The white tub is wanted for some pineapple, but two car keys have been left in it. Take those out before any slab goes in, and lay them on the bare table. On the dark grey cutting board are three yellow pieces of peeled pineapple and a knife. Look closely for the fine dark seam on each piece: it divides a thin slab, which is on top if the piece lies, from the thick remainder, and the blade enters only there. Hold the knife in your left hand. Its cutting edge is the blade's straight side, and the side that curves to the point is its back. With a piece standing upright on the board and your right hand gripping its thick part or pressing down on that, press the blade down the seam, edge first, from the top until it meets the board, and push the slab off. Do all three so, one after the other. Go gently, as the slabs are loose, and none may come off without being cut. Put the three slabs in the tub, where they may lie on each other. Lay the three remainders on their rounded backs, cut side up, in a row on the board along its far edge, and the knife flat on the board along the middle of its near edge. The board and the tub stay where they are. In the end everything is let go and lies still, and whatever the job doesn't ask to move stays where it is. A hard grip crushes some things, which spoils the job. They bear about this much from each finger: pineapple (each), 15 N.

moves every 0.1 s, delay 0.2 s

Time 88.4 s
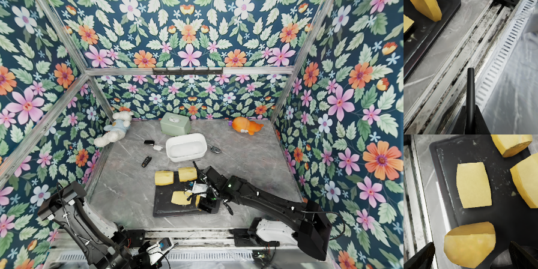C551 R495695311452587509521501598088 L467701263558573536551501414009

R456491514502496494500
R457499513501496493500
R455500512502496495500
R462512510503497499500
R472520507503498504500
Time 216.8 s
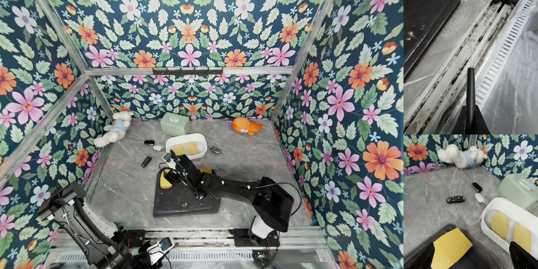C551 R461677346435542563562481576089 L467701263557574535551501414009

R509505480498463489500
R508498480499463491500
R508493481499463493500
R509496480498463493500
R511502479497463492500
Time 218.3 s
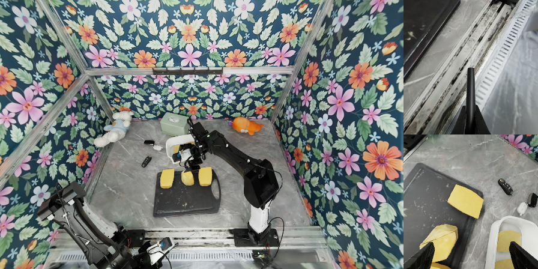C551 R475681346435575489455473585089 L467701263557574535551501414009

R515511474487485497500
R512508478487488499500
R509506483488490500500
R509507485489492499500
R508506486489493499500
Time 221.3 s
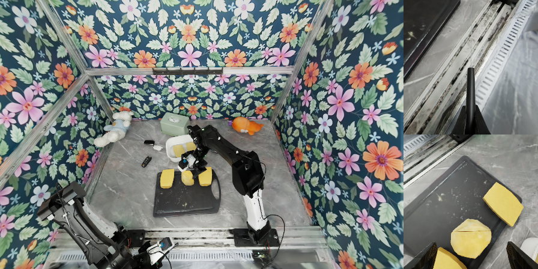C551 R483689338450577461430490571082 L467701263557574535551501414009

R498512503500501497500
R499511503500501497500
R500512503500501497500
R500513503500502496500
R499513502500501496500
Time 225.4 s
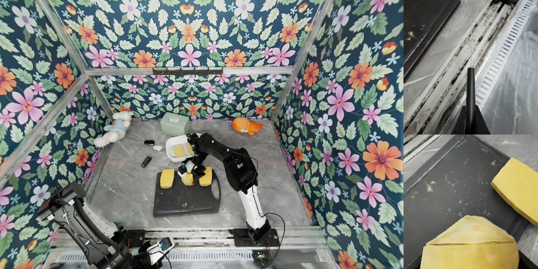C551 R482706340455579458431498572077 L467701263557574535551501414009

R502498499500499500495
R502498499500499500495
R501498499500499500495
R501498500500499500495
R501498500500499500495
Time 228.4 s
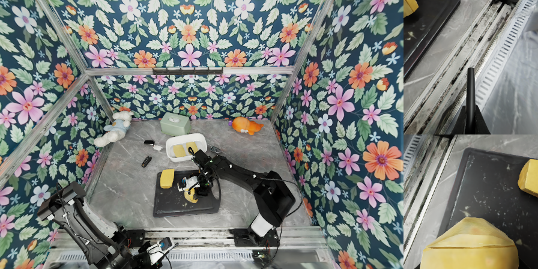C551 R487699315447582477469507595064 L467701263557574535551501414009

R515490503507532506500 L492491504500492500492
R516492503507531506500 L485482507501483499492
R509498506507527507500 L482474512501476499492
R501504509507524507500 L482471516503472498492
R491507514508517507500 L488476525504470498492
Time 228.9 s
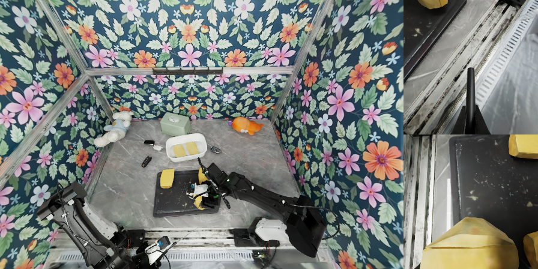C551 R497700309445583497503506600064 L465698262554575539558500419009

R483506517508512508500 L495480529505470499492
R483500520510508510500 L508484532505470498492
R486497520510506510500 L518486533505470497492
R492498518509505509500 L524489530505473497492
R496499516508504507500 L525492526505478497492
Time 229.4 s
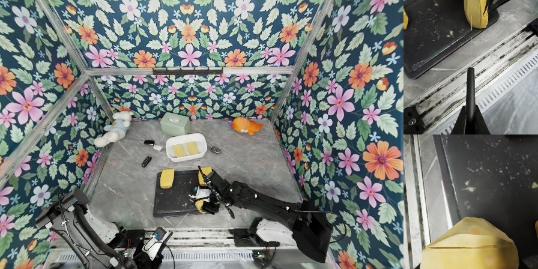C551 R498705308446584505517506598064 L465691269538574556583499445009

R497500514507504506500 L522493522504483498492
R497499513507503506500 L513494515504489499492
R498500513507503505500 L511495512503491499492
R499501513507503505500 L510495511504492500492
R499501513507503504500 L510496513504492500492
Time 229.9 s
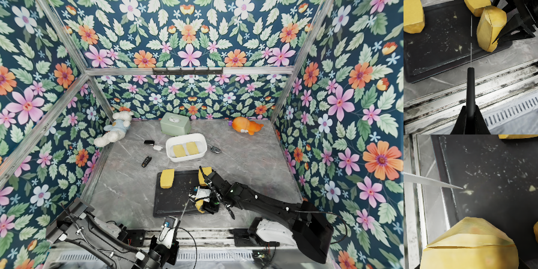C551 R498706308443582506518505598064 L475689276524572565595496469009

R500502513507503504500 L508496512504493501492
R500502513507503503500 L506496511504494501492
R501502512507503503500 L505496510503494501492
R501503512507504503500 L505496510504494501492
R501503512507504503500 L504496510504494502492
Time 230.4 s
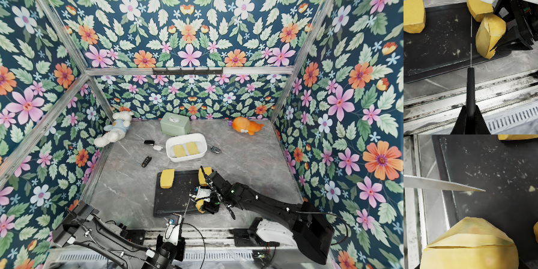C551 R498706308442582506517505598064 L479689279520571567597494477009

R501503512507504503500 L502497509504495502492
R501503513506504502500 L500497508504497502492
R501503513506504502500 L497497507504498502492
R501503512505503501500 L497497506504499503492
R501503511505503501500 L497497506503499503492
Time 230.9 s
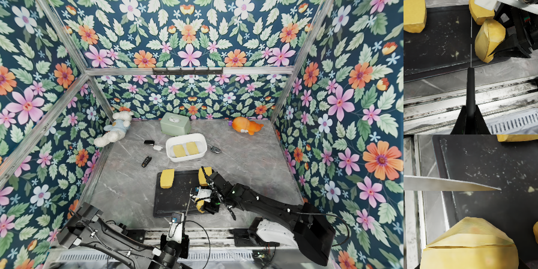C551 R498706309441580507517504598064 L481688280517571568598493482009

R501503510505503500500 L497497506503499503492
R502503509504503500500 L497498505503499502492
R502503508504503499500 L498499504502499502492
R502502507503503499500 L499499502
R502502507503503499500
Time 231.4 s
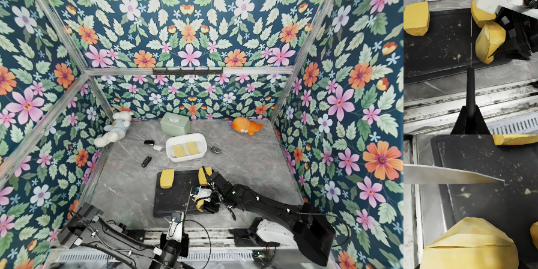C551 R497706310439579509518503598064 L480688281515570570598495483009

R503502507503503499500
R503502506503502499500
R503502506503502499500
R503502506503502499500
R503502506503502498500 L510499505
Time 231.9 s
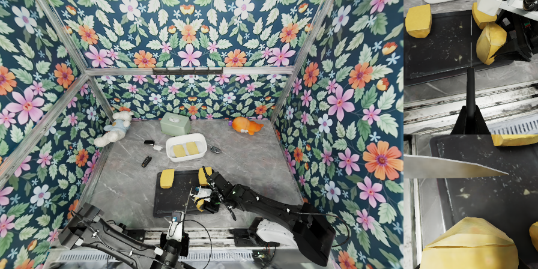C551 R497706310439579509518503598064 L480687282515569571599496483009

R503502505502502498500 L519498509498498500492
R503502505502502498500 L520498508
R503502505502502498500 L521499506497500500492
R503502504502502498500 L518500503
R503502503 L518500503497501500492
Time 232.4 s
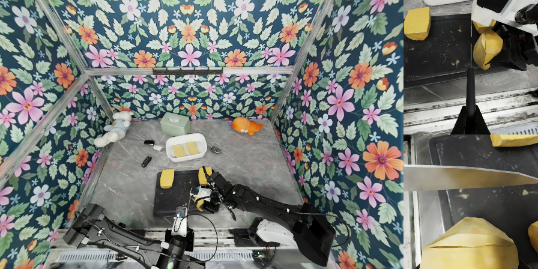C551 R497706310439579510519502598064 L484686285512570571599496487009

R503502501 L516502502497500500492
R502502498 L514503500497501500492
R501502498 L510503498497501500492
R501502497 L507506497497502500492
R501501498 L506508496497502499492
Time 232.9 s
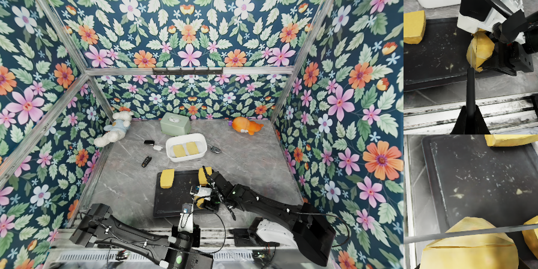C551 R497706312440579513520499598064 L489685287510570571599496489009

R501501498 L505512496497501499492
R501501498 L504514496497501500492
R501501498 L502514496497501501492
R501501498 L501512496497501501492
R501501498 L501511496497501501492
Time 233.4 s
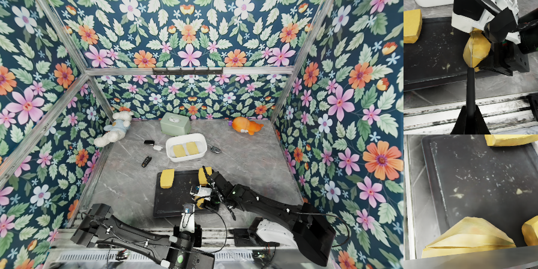C551 R498706312440579513520499598064 L491686287512570570599495488009

R501501498 L500510497497501501492
R501501498 L500510497497501501492
R501501498 L500510497497501501492
R501501498 L500508497497501501492
L501505497
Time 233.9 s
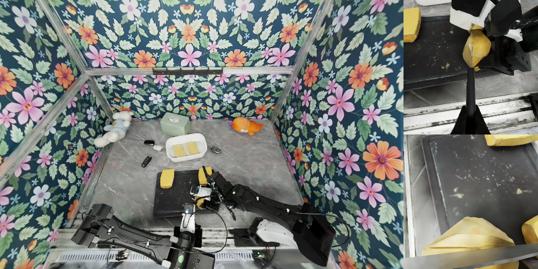C551 R498706312440579513520499598064 L491687287512570570599495488009

L501502498
hold
hold
hold
hold
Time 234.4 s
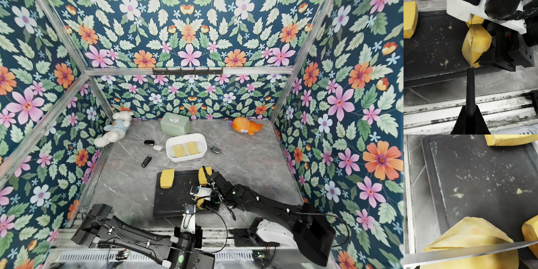C551 R498706312440579513520499598064 L491689286512572568599495487009

L498496505502502501492
L497492509503504502492
L498495508503503501492
L499496506502502499492
L501497503502502497492
L501498503502501497492
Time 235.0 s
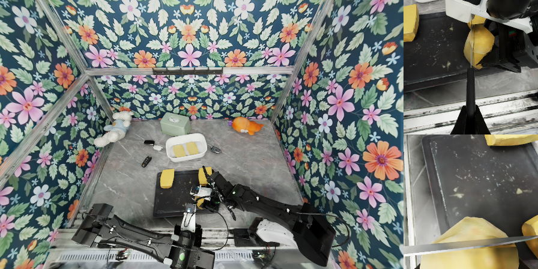C551 R498706312440579513520499598064 L490690288510572568599500485009

L502495503502501496492
L502492502502500496492
L502491502502500496492
L502491502501500496492
L502491502501500496492
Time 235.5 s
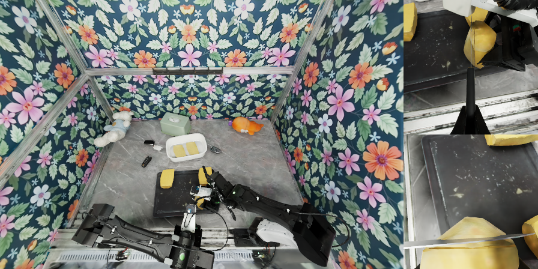C551 R498706312440579513520499598064 L490692288511572568599500484009

L502491502501500496492
L502491502501500496492
L501492502502500496492
L501494502
L500497502
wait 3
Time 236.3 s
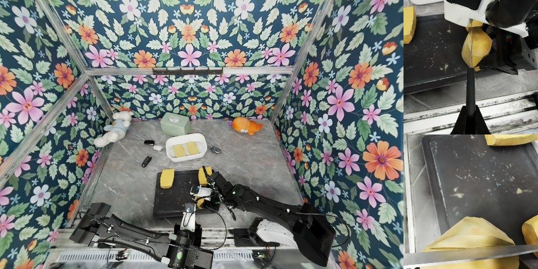C551 R498706312440579513520499598064 L491690289514571569599497484009

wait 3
L500501499
L502501499
L502502499
L502503499
L502504499
L502505499
L501505499
L501505499
L501504499
L501504499
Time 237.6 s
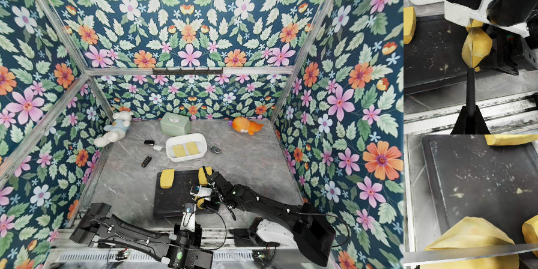C551 R498706312440579513520499598064 L491690289514570570599497484009

L501504499
L501503499
L501503499
L501503500
L501503500
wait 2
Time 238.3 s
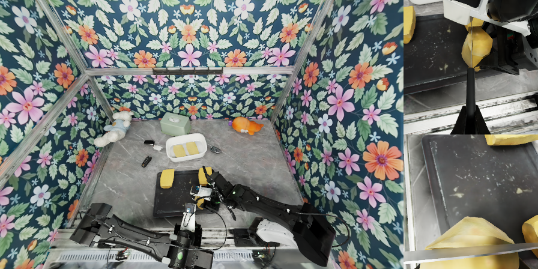C551 R498706312440579513520499598064 L491691289513570570599497484009

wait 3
L502500499
hold
hold
L502498500
L502498500
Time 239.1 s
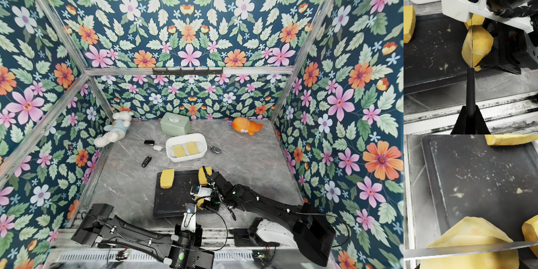C551 R498706312440579513520499598064 L491692289513570570599498484009

L502498500
L502498499
L502498499
L501498500
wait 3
L499501500
L498503500
L498504500
L498505500
L497505501
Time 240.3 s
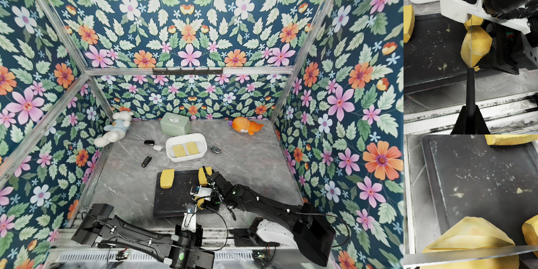C551 R498706312440579513520499598064 L492691289513570570599496485009

L496504501
L495504501
L495504501
L495504501
L496504501
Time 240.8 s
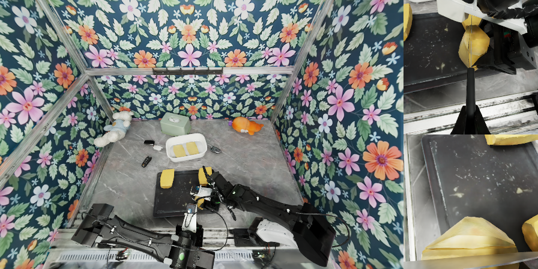C551 R498706312440579513520499598064 L492691288514570570599495485009

L497503500
L498501500
L498500500
hold
hold
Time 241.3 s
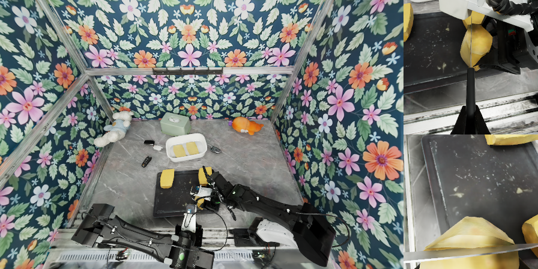C551 R498706312440579513520499598064 L492692289513570570599497485009

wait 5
L500498500
L502496500
L502491499
L502485499
L499484499
L495484499500501501492
L497491499
L500494499
L503498499499500497492
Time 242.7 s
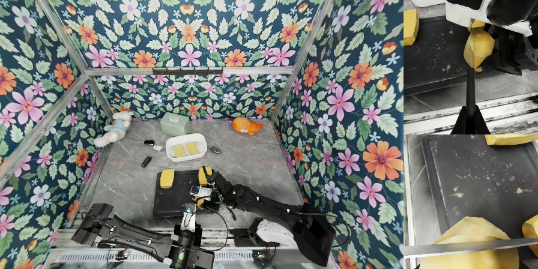C551 R498706312440579513520499598064 L490690289511570570599500485009

L504502499499500497492
L504502499499500497492
L505500498499500496492
L506498498499500496492
L506498498499500496492
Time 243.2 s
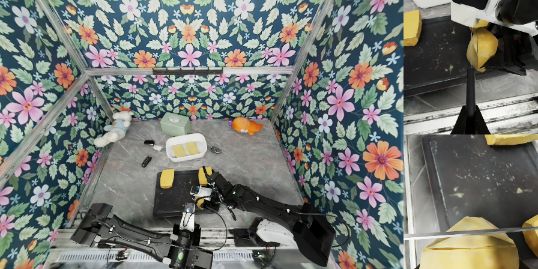C551 R498706312440579513520499598064 L489690289510570571599501485009

L506498498499500496492
L506498498499500496492
L505498498499500497492
L504498499
L503498499
L502498499
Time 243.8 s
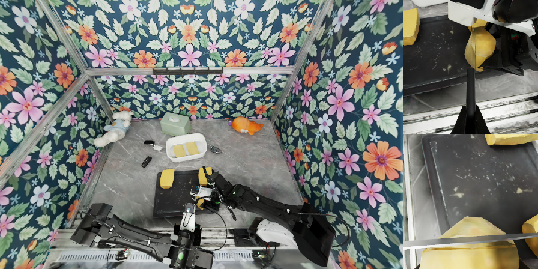C551 R498706312440579513520499598064 L490690289512570570599499485009

L501498499
L501498499
L501498499
L501498499
L501498499
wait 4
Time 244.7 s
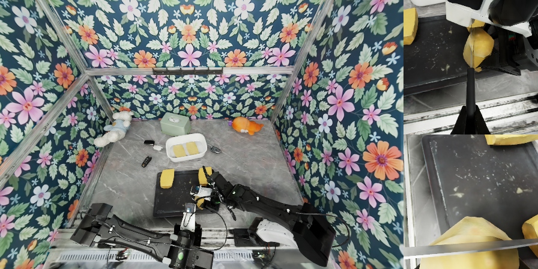C551 R498706312440579513520499598064 L491690289512570570599498485009

hold
L501502500
L503503499
L503504499
L503505499
L502506500
L502506500
L502506500
L502506500
L501506500
L501506500
L500506500
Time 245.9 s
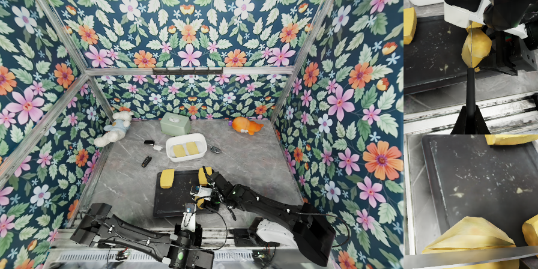C551 R498706312440579513520499598064 L491690289513570570599497485009

L500505500
L499505500
L499503500
hold
hold
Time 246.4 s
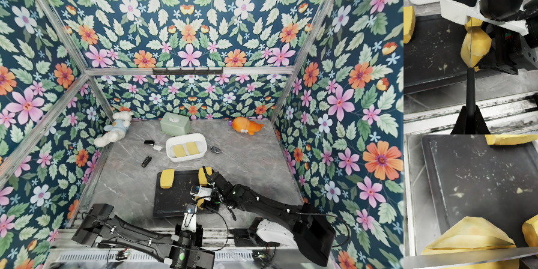C551 R498706312440579513520499598064 L492691289513570570599497485009

hold
L499502501
L499503501
L499505501
L499505501
L499505501
L499505501
L500505501
L500505501
